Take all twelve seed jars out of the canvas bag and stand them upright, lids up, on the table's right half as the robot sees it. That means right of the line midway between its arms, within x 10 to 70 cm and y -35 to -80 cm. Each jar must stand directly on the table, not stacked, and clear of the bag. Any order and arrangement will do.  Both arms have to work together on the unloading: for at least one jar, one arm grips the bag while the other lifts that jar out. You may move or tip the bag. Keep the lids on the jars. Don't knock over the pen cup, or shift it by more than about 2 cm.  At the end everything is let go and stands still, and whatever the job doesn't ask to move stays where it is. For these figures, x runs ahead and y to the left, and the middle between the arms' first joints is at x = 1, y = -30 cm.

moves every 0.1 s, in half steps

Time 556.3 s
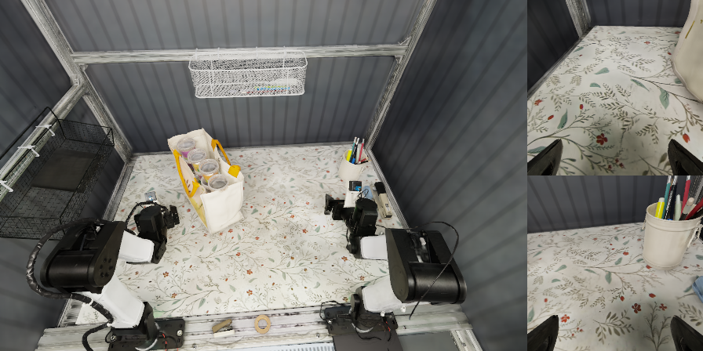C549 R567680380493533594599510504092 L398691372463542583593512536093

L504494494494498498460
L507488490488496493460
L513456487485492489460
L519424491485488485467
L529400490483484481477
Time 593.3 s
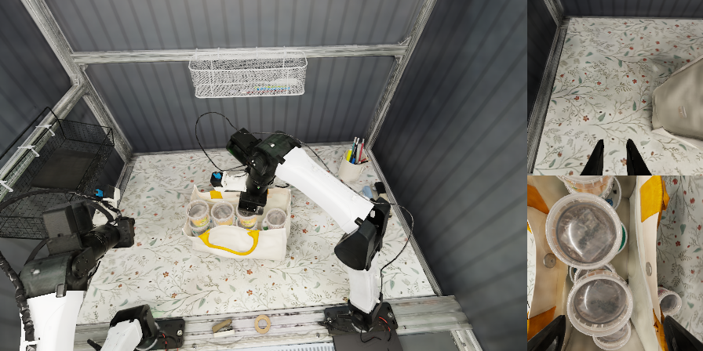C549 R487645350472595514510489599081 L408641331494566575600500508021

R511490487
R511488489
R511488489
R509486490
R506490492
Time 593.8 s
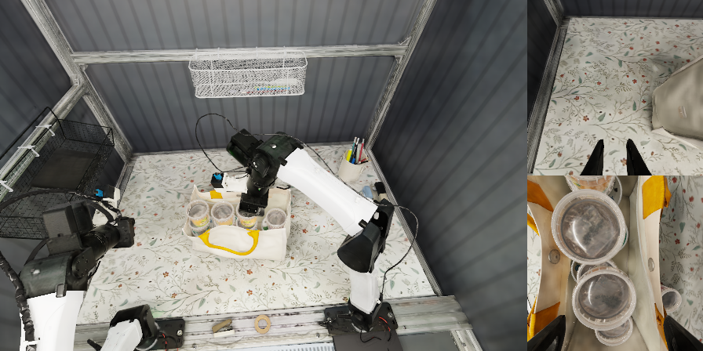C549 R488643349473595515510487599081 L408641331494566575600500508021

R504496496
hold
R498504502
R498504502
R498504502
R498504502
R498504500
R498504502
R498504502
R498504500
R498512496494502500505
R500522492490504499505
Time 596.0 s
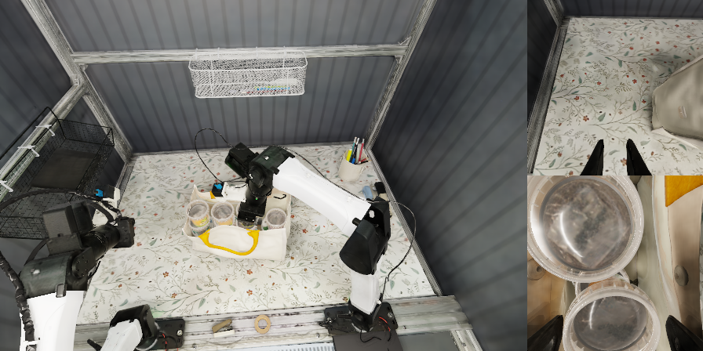C549 R487654348476596512514491599084 L408641331494566575600500508021

R488512497
R488512499
R490506497
R492502498
R494500498
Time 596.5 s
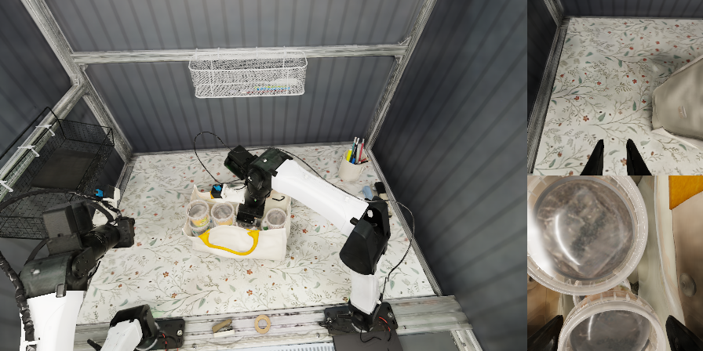C549 R486656348475596512514491599084 L408641331494566575600500508021

R496500496
R496500496498500502494
R496500496498500502494
R496500496498498502489
R496500496498498502489
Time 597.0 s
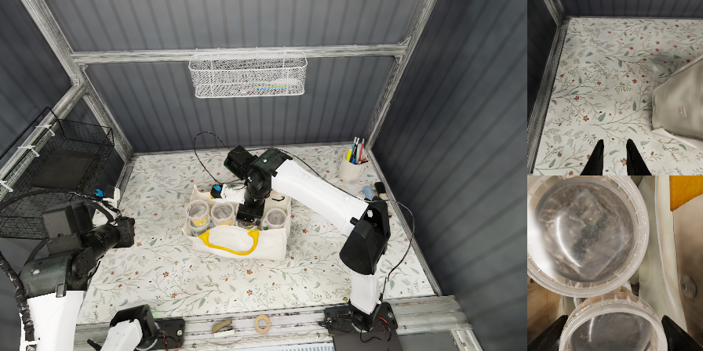C549 R486656348475596512514492599074 L408641331494566575600500508021

R498500498498500502489
R498500498500500502489
R500500498500500500489
R500500498500500500494
R500500498498500500494
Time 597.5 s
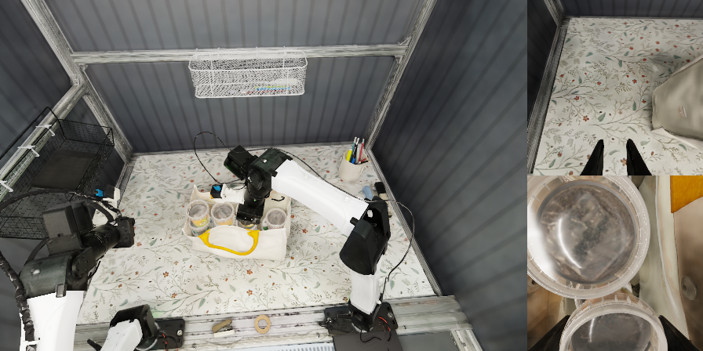C549 R486656348474596511514492599069 L408641331494566575600500508021

R500500498500500500494
R500500498500500500504
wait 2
R504488496
R506476494498500498500
R510460493
R510446493500500500500
R516426497506500504500
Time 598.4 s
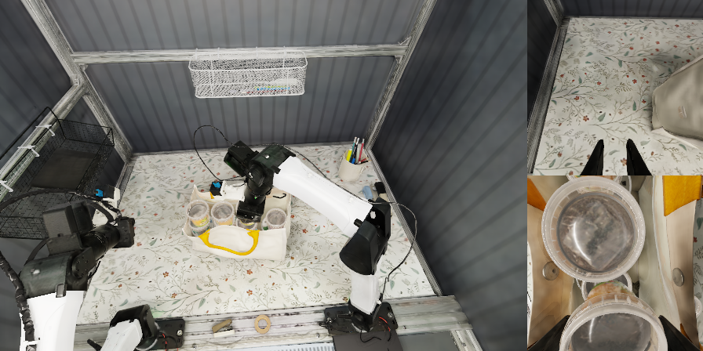C549 R486651347473596511514492599069 L408641331494566575600500508021

R526416497510502507500
R539396512519502513500
R551378525529502518500
R558380547533502518500
R558394567533502516500
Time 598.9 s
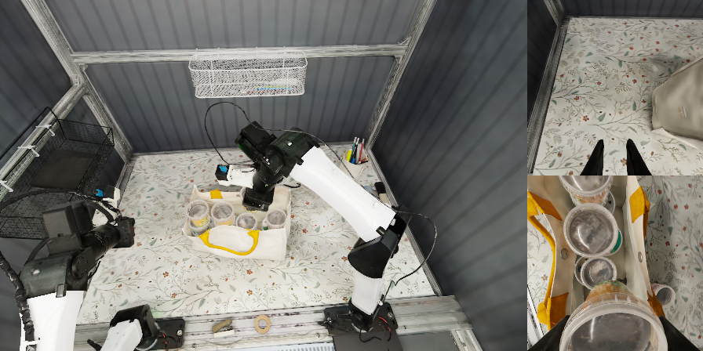C549 R491634350465591521516484597069 L408641331494566575600500508021

R556426581530502510500
R550450583524500503500
R546468585520498501500
R541478588518496501500
R541502588512494499500
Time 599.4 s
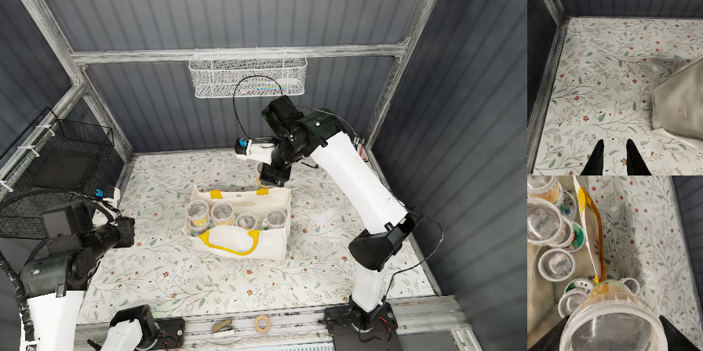C549 R500626363462587532520474594069 L408641331494566575600500508021

R541514590510494497500
R539522586508494496500
R538526582508494498500
R540534576504494498500
R542542570502492498500
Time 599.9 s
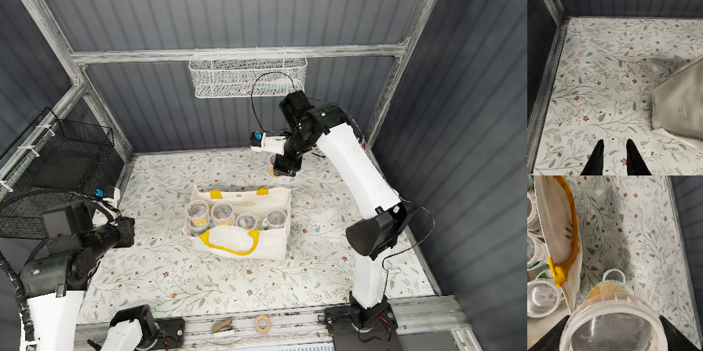C549 R509632376464588531520474595069 L408641331494566575600500508021

R543558566498492496500
R543566562496492494500
R541568558496494494500
R543568556496494494500
R543568554494494494500
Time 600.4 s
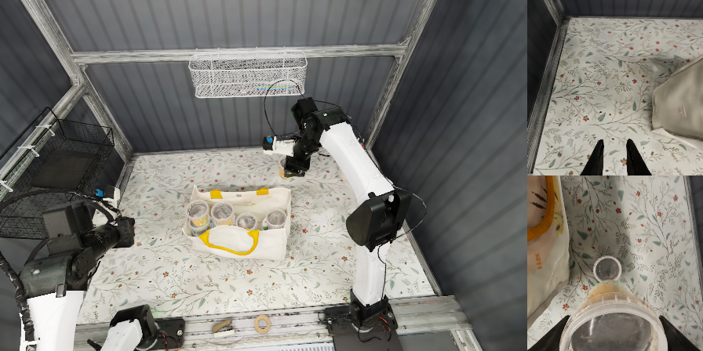C549 R518644385467591525518480596069 L408641331494566575600500508021

R545570554494494494500
R545574553494494494500
R545576549494494494500
R546578547494494494500
R544578546494494494500
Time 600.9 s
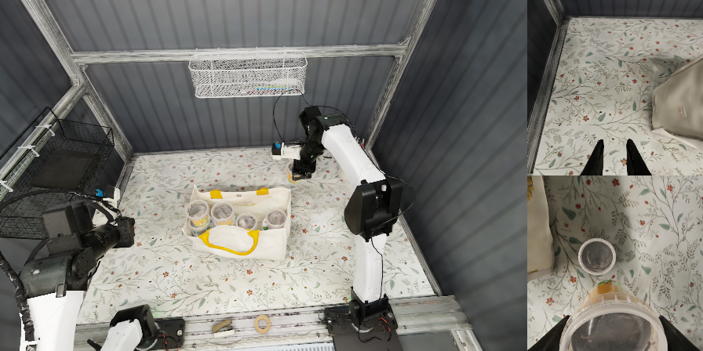C549 R527660393471594518516486598069 L408641331494566575600500508021

R544582544494494494500
R542584542494494496500
R540586540494496496500
R536586538494496496500
R528582534
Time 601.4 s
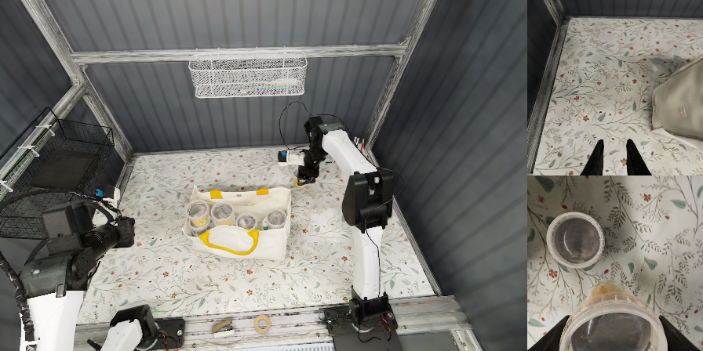C549 R533675399474596512515491599069 L408641331494566575600500508021

R524578529
R519552521
R515542523506498500500
R513540525508498500500
R513532521
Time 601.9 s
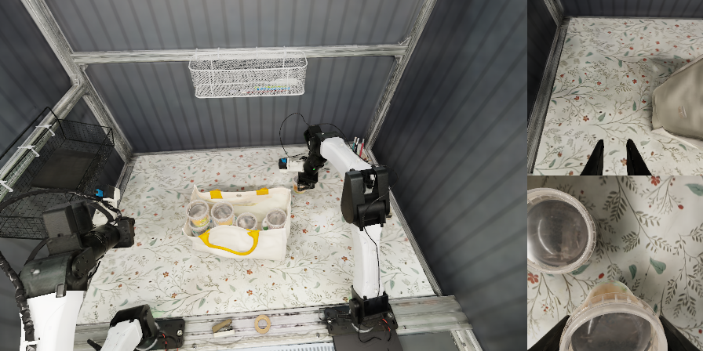C549 R534685400474596512514491599069 L408641331494566575600500508021

R513526519
R513526517
R515526511
R516524509
R516522509500500498500
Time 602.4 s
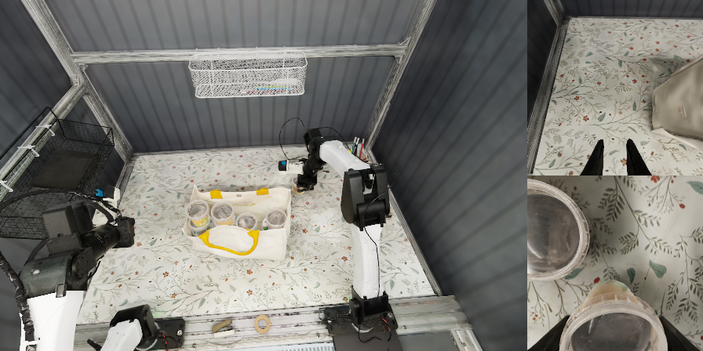C549 R533688401473595514514489598069 L408641331494566575600500508021

R516520507
R516522503496500498500
R516526501
R518530497494500498500
R518532493492500498500
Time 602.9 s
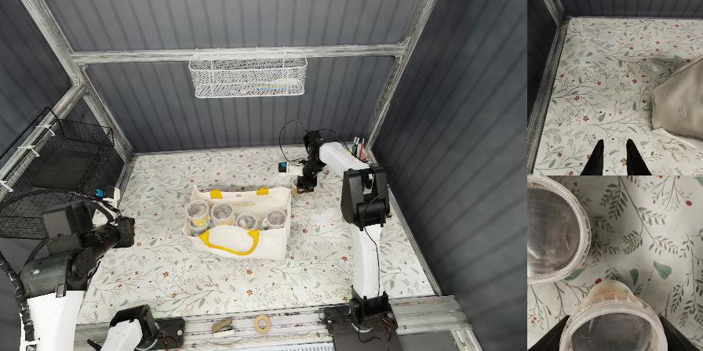C549 R534690401474596513514490599069 L408641331494566575600500508021

R518524497494500498500
R516520503
R516518505496500498517
R516518505496500498517
R516516505496500498512
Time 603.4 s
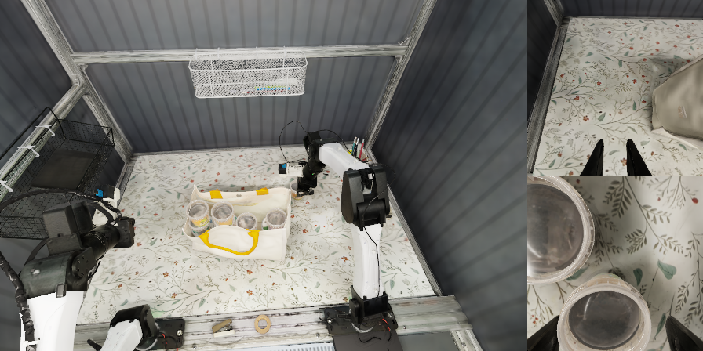C549 R534691400474596512514491599084 L408641331494566575600500508021

R516516505
R514512505
R510504505
R504496504
R500494502
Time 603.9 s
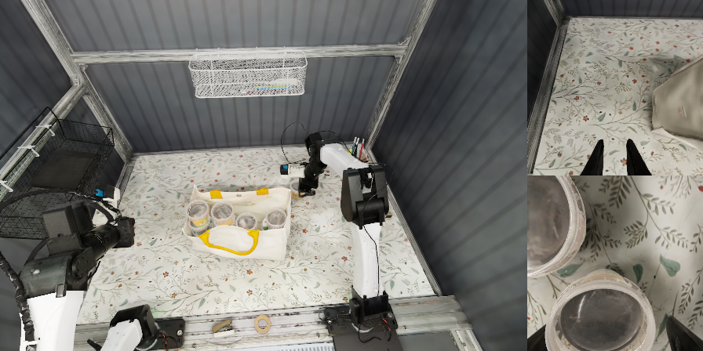C549 R536694401474596511514492599085 L408641331494566575600500508021

hold
hold
hold
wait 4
R504484496
R508470492498500500500
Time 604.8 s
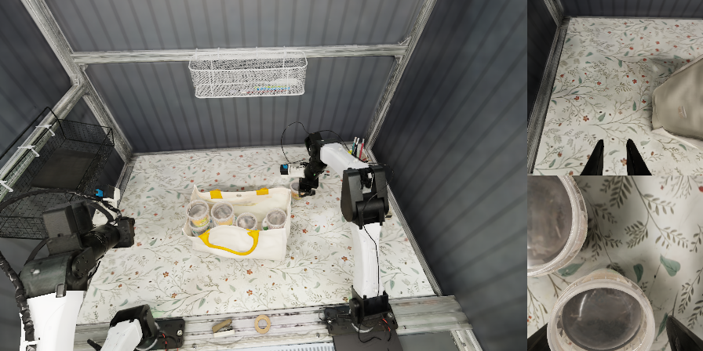C549 R536693400474596510513493599085 L408641331494566575600500508021

R507442488498502502500
R503418486500504504500
R483402477499506510495
R462388470501510514495
R440372463501514520500
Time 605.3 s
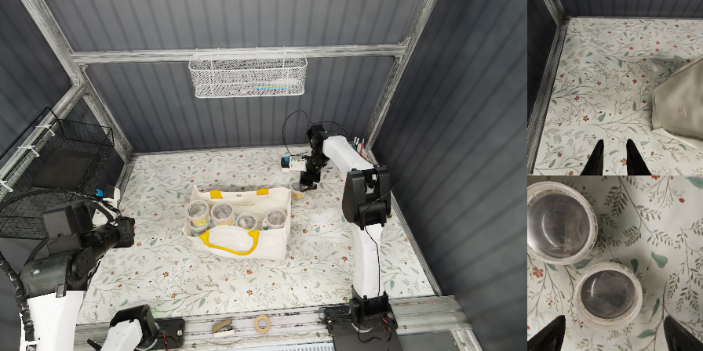C549 R535682399473596510516494598081 L408641331494566575600500508021

R424362458501514524500
R414362453499514526500
R415366449497516526500
R419372446495518526500
R423376444495518526500
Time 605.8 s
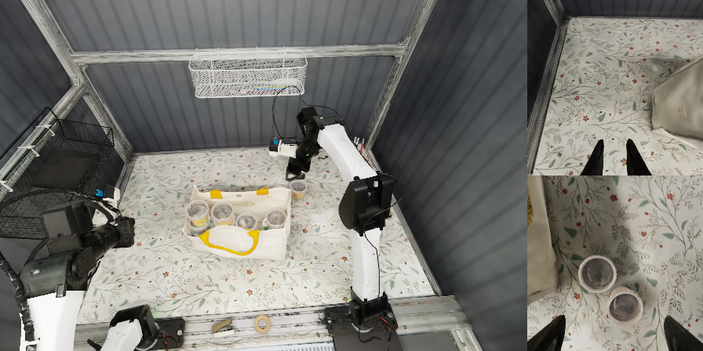C549 R520659394462591514524495597081 L408641331494566575600500508021

R425386440495518524500
R427394438495516522500
R433408434493516520500
R437418435493514520500
R442432429493512516500
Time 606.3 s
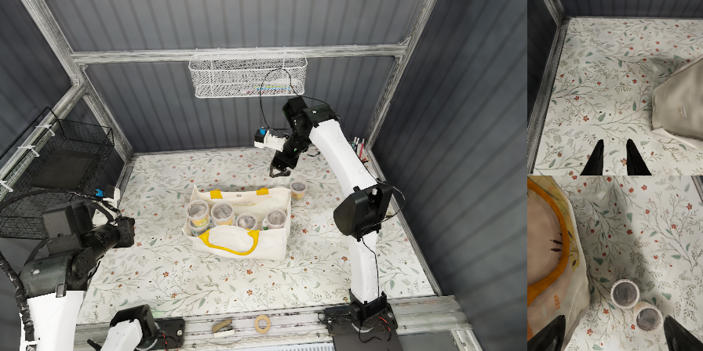C549 R507645385455588514531501595081 L408641331494566575600500508021

R442440427493512514500
R440450425493510512500
R442462421492508508500
R446478423488508505500
R448486425488508501500
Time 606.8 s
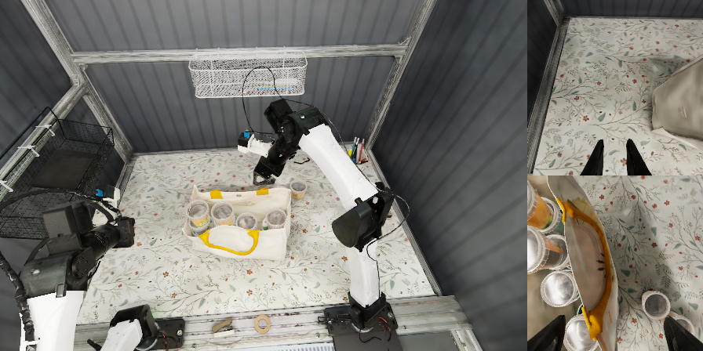C549 R494639370452587509532507594081 L408641331494566575600500508021

R450494427488508499500
R452494427490508499500
R457496436490508499500
R463494444492508500500
R478488469498508502500
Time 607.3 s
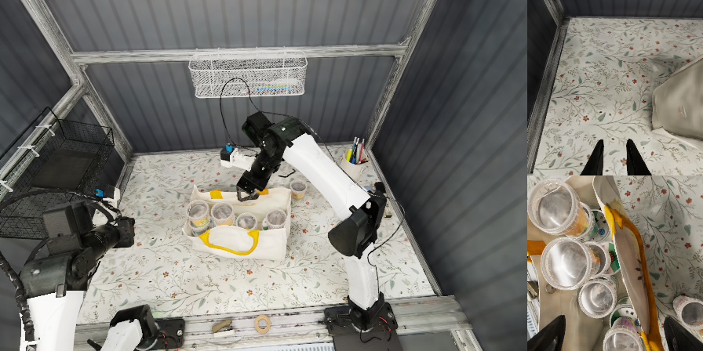C549 R485641358454589501532515593081 L408641331494566575600500508021

R483492473498506500500
R483494475
R487494479
R485496477500504500500
R485494481500504500500
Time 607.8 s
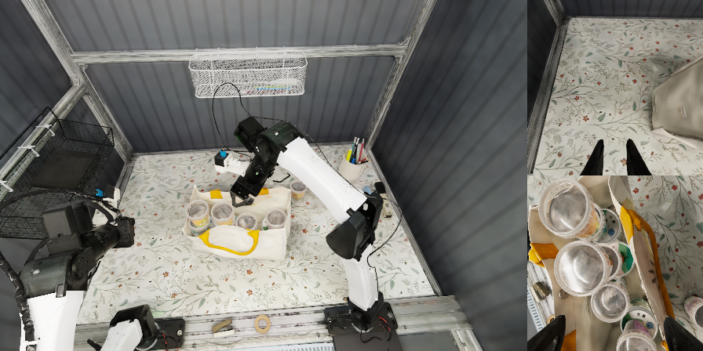C549 R482642354455589499533517593081 L408641331494566575600500508021

R489492485
R487494485
R487496487500502500500
R490496491
R488498491
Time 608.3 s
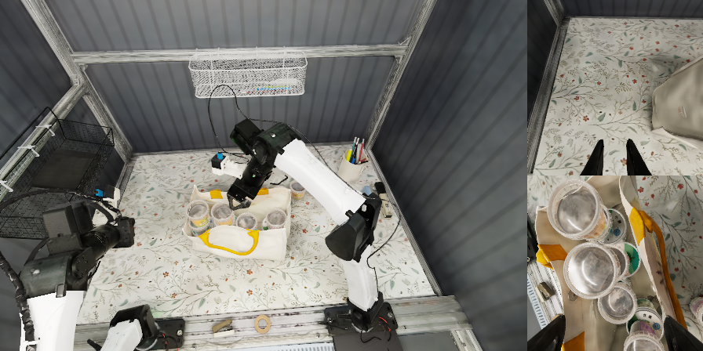C549 R480642351456590498534518592081 L408641331494566575600500508021

R486502491
R483504487500502500500
R481506487
R484506491
R488506497
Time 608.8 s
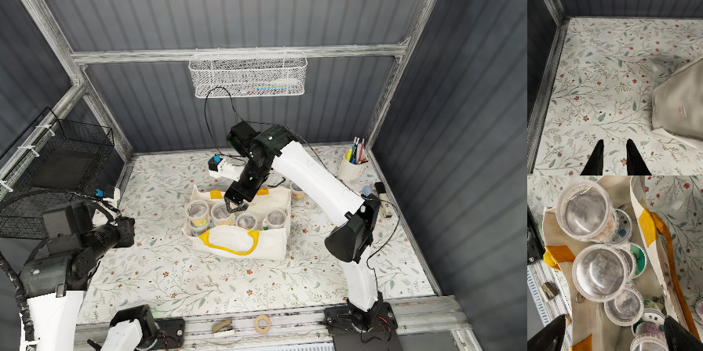C549 R479642349456590497533519592081 L408641331494566575600500508021

R492506502
R492504502
R492504502
R492502504
R492500502
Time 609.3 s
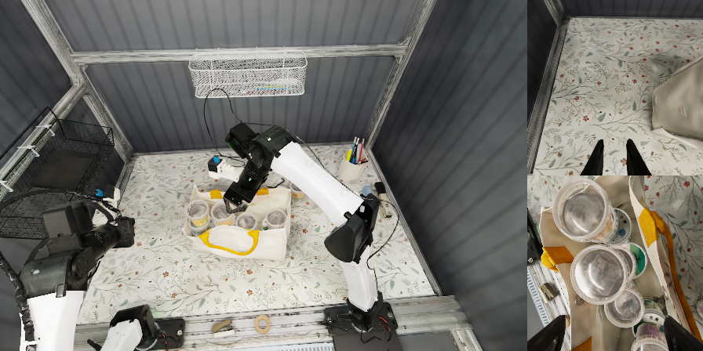C549 R478643349456590498534519592081 L408641331494566575600500508021

R494498502
hold
hold
R502496500
R502496498
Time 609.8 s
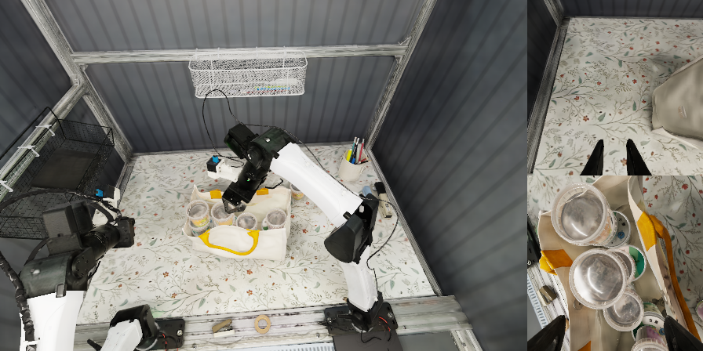C549 R477643349456590499535518592081 L408641331494566575600500508021

R502496498
R502494498
R502494498
R502494498
R492500492496502498500
R483508485494504496500
R475516481492504494500
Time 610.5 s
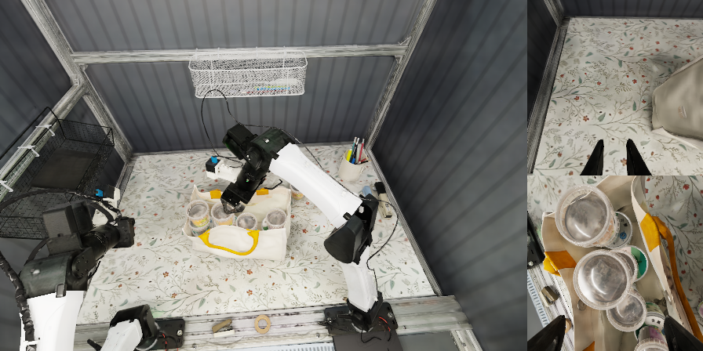C549 R477643349456590499535519592081 L408641331494566575600500508021

R469528480491504489500
R471540488491504487500
R470550496491504487500
R476552501491504487500
R478548505493502490500
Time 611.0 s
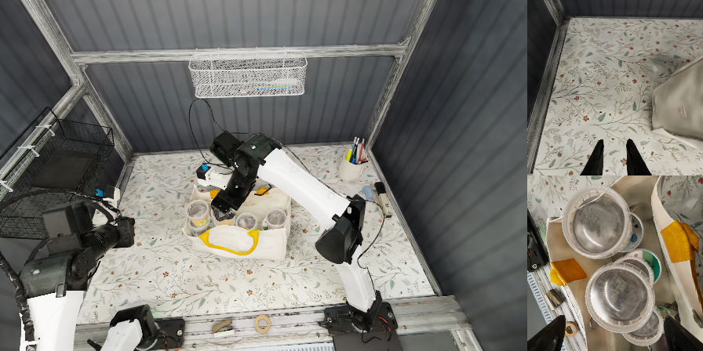C549 R471647345459591496536520591081 L408641331494566575600500508021

R480544507494502492500
R482540505496502494500
R482536505
R482538507
R482540507
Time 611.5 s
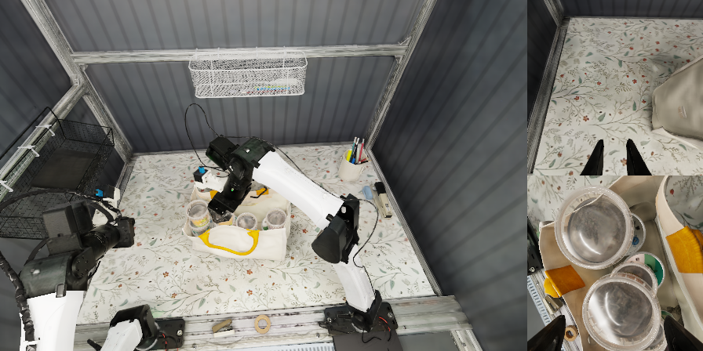C549 R469649345460592496537520591081 L408641331494566575600500508021

R482542507
R484546505496500494500
R484550503494500494500
R488544505494500494500
R488538505496500494500
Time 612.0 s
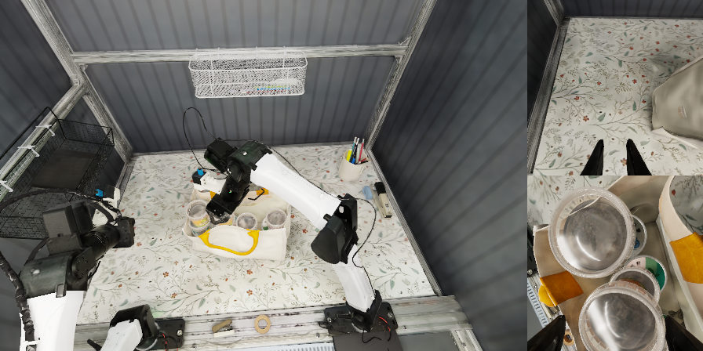C549 R467652345460592496537520591081 L408641331494566575600500508021

R490534505496500494500
R492532504496500494500
R492530504496500494494
R492530506496500496494
R494526504496500496489
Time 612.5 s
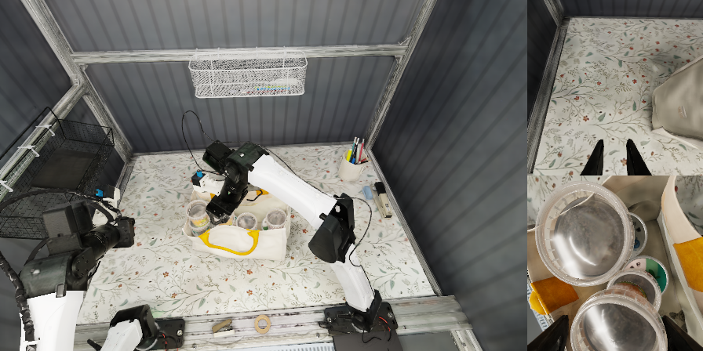C549 R466655346462592495538521590074 L408641331494566575600500508021

R496514502498500498489
R500504500498500500489
R500500500500500500489
R500500500500500500494
R500500500500500500494
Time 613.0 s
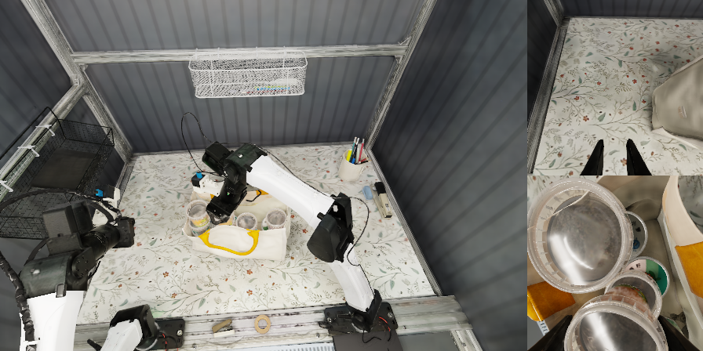C549 R466656346462592494538521590069 L408641331494566575600500508021

R500500500500500500494
R500500500500500500504
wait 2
R504490500
R508482500498500498500
R510468503500500500500
R514458503500502502500
R524438503504508508500
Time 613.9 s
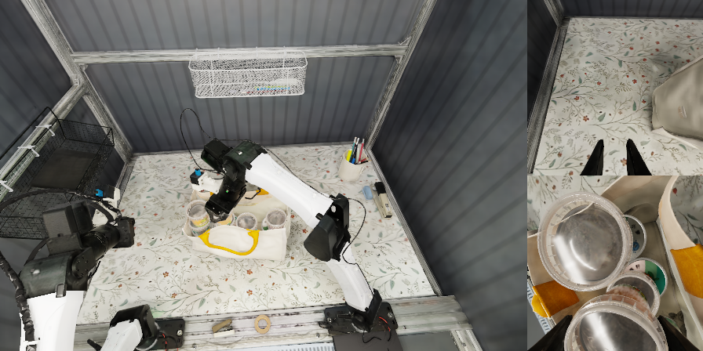C549 R466654346462592495538521590069 L408641331494566575600500508021

R530424504505512514500
R536396510509522521500
R543362518514530529500
R546350537518536533500
R545354553522540535500
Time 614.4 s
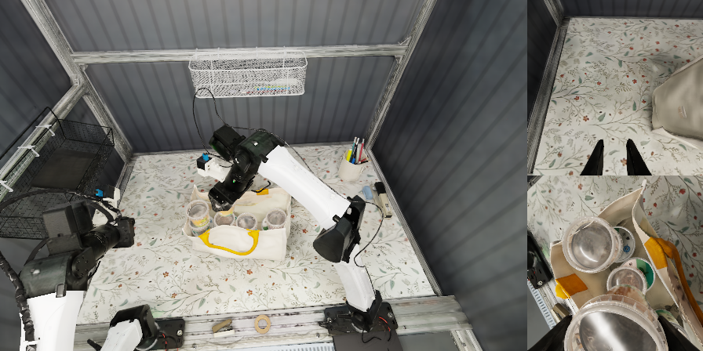C549 R470639349453588504548521585069 L408641331494566575600500508021

R544382566520540531500
R544408576519538527500
R540430584517536523500
R539438586515534521500
R541448586515534519500
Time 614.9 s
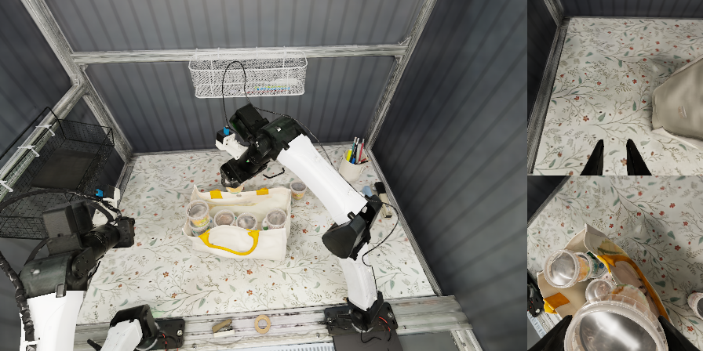C549 R477631363448583520564522574069 L408641331494566575600500508021

R543458586513532517500
R544478584509530513500
R546496581506530508500
R544514576502530506500
R544524574500528504500
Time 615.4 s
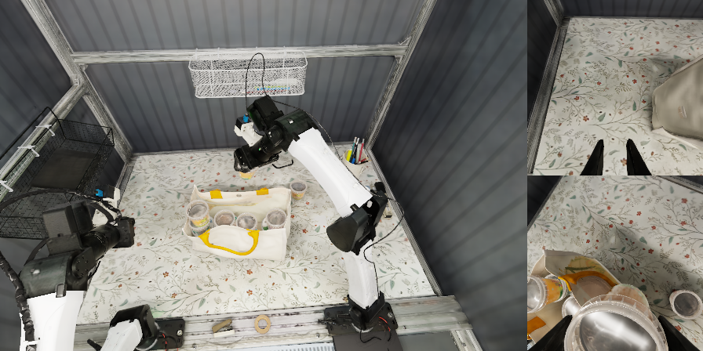C549 R485633376450582528575524562069 L408641331494566575600500508021

R544526574500528504500
R544526574502526502500
R542534574500526500500
R542540572500526500500
R542542572498524500500
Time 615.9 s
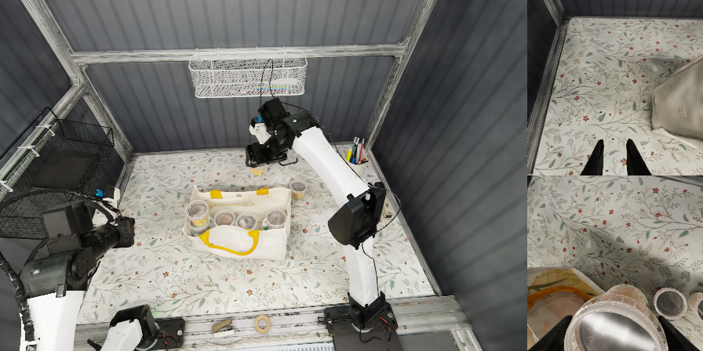C549 R493642387456584532584526548069 L408641331494566575600500508021

R546542571498524498500
R544540572500524498500
R544538570500524498500
R544536568502522498500
R544536568500522498500
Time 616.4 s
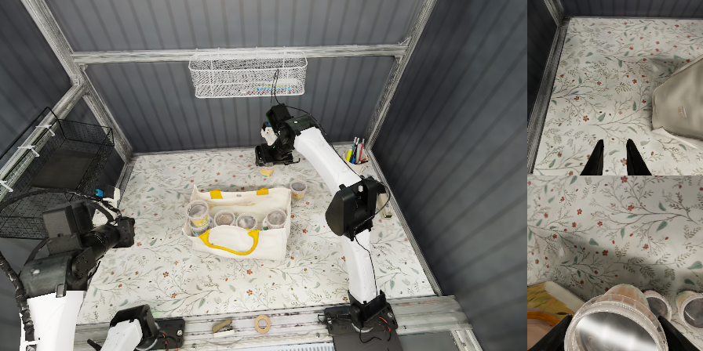C549 R501656398464588531591525534069 L408641331494566575600500508021

R544536570502520498500
R544536570502520498500
R544536566502520498500
R543534566502520498500
R541536564502518498500
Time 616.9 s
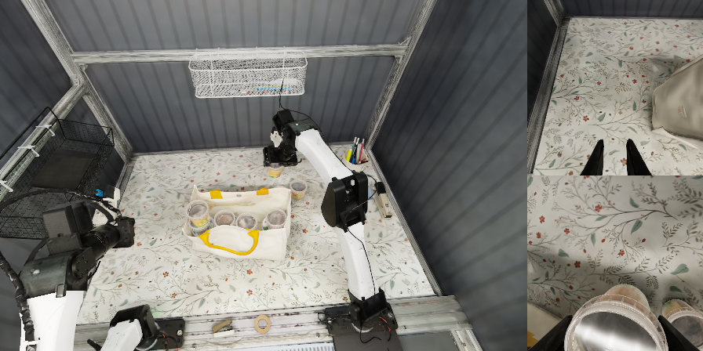C549 R508669409471591529595524522069 L408641331494566575600500508021

R539540562502516498500
R535546556502514498500
R531548554502514498500
R523542551504510498500
R515534549508508500500
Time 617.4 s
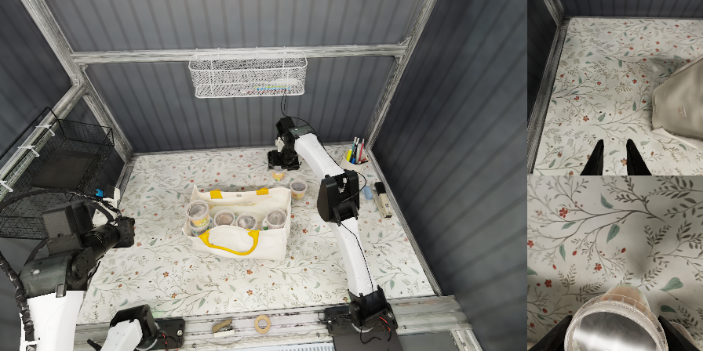C549 R512683416475593526596522515069 L408641331494566575600500508021

R512524541512506503500
R510518535514504503500
R511514527512504503500
R513502527514504503500
R513484527514504503500
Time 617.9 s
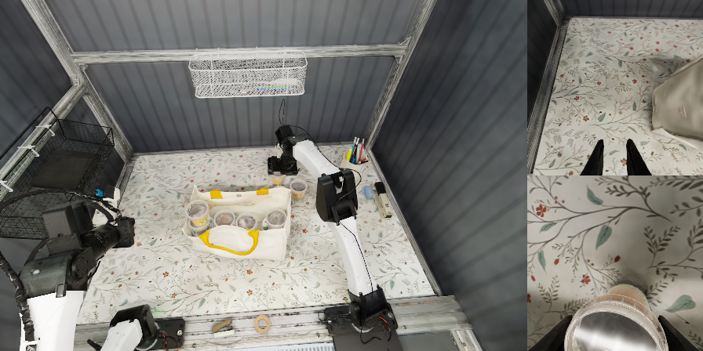C549 R512692417475593526597522514069 L408641331494566575600500508021

R513478523512504503500
R515474521512504503500
R515476517510504501500
R517480511508504500500
R518484507504504500500
